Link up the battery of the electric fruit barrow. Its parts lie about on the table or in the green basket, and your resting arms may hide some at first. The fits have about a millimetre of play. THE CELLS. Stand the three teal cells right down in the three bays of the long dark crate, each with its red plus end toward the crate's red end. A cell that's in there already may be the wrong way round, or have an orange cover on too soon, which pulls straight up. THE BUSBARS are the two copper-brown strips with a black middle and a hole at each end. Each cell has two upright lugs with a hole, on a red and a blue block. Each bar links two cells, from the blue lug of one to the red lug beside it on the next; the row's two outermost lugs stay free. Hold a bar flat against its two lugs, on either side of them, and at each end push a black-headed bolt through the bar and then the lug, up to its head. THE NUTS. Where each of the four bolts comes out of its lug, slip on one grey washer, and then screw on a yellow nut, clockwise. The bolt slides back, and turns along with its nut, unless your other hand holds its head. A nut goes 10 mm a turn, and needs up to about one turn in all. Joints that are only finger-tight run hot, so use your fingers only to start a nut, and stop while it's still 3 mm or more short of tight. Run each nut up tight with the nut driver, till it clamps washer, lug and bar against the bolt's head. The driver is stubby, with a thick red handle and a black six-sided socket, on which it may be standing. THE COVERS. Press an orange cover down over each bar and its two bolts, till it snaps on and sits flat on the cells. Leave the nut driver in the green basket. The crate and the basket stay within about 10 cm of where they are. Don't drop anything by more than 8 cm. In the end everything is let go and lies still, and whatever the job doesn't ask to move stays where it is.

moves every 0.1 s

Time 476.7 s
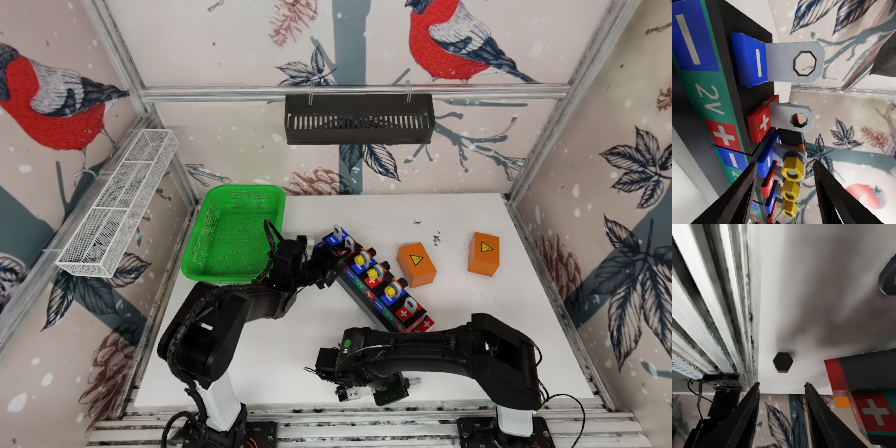C550 R537711304544589512475500597042 L508689378579528555522404517054

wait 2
L506500504501499500500
L511500507
L511500507
L511499507501498500500
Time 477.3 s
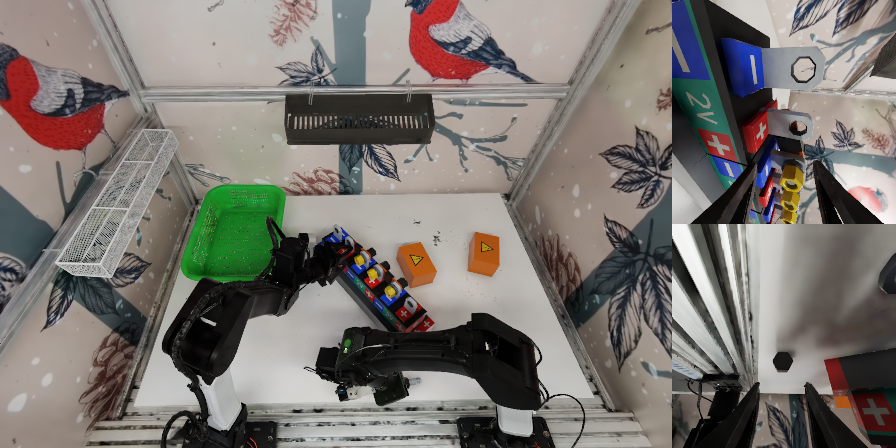C550 R537711304544589511476500597042 L509689380578528556522404517054

L511499506
L511499507501497500500
L508500505
L507500504
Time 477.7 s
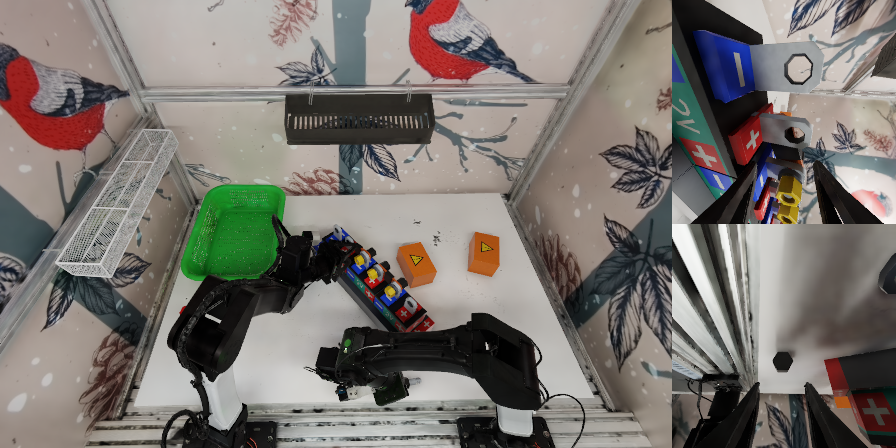C550 R537711304544589511476500597042 L512689382577527557523404516054

L508500505
L509499506500498499500
L510500505500497499500
L508500503
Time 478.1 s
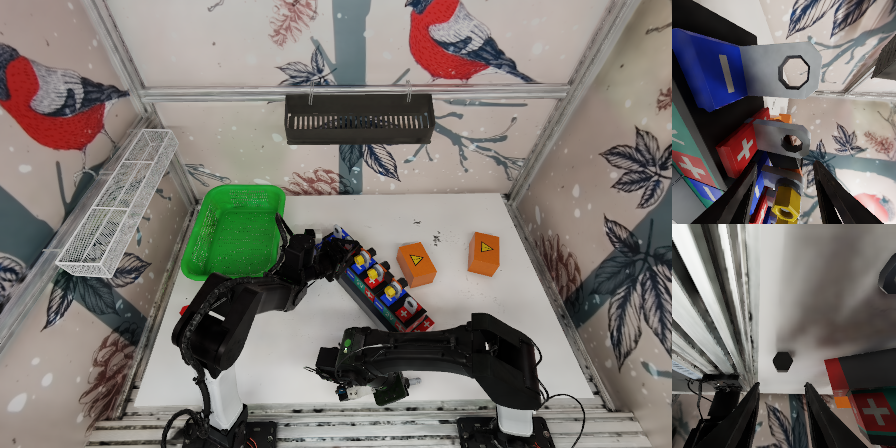C550 R537711304544589511476500597042 L514689383577527558523404515054

L506500502
L504500501
L503500501
L503500500
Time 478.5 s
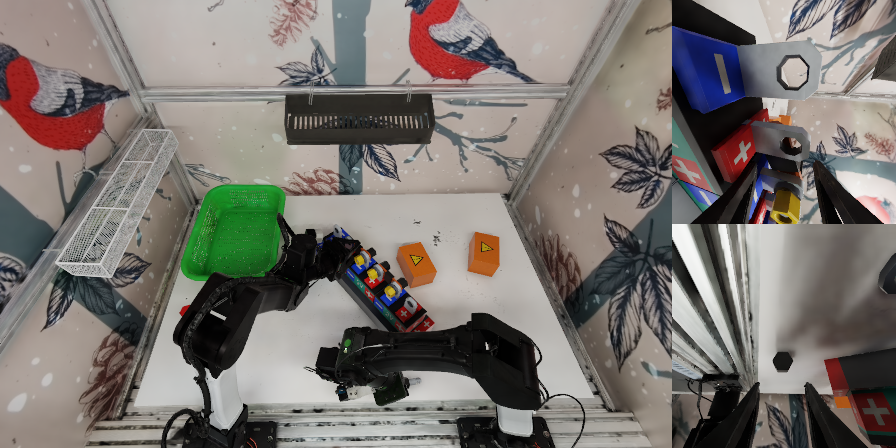C550 R537711304544589511476500597042 L514689384576527559522404515054

L503500500
L503500500
L502500500
hold
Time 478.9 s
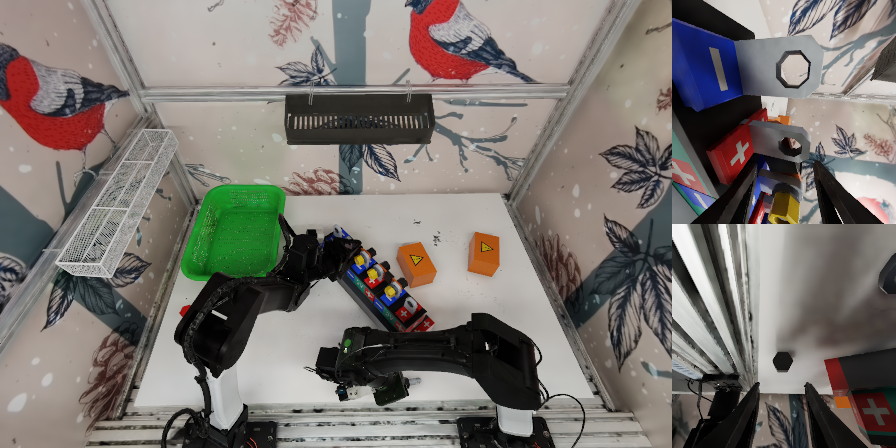C550 R537711304544589511476500597042 L515689384576527560521404516054

hold
hold
L503501501
L506501503
L506500502
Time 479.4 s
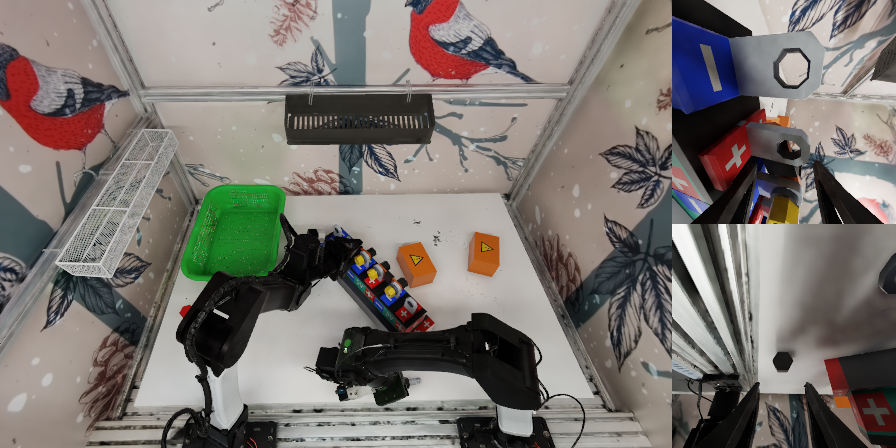C550 R537711304544589511476500597042 L516689385576526560521404516054

L505501503
L505501503
L506501505
L506501505
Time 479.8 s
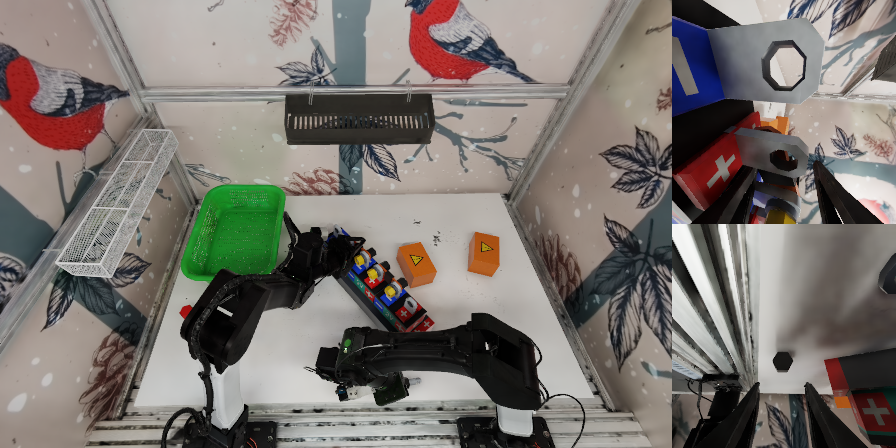C550 R537711304544589511476500597042 L518688386576526560521403515054

L504502503
L501502501
L500502499
L500502499
L500502499
L500502499
L500502499
